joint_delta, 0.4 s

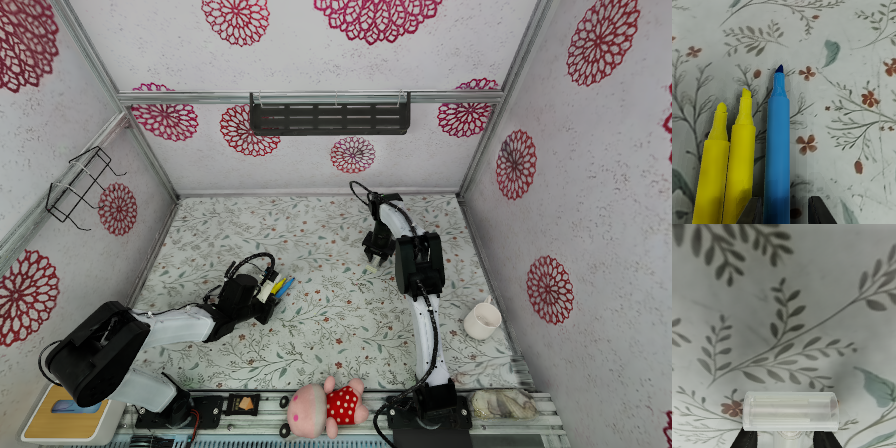R joints 9 140 120 -78 -6 37, 436 -214 16, -12 8 -99, -46 -89 -1, 32. L joints -33 88 27 15 1 1, 292 109 25, 58 -40 -71, -57 -82 0, 26. Camera -124 -91 875, 64 1 -77, 0 -100 -1

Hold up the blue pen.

R500500500500500500501 L500520476553501502501
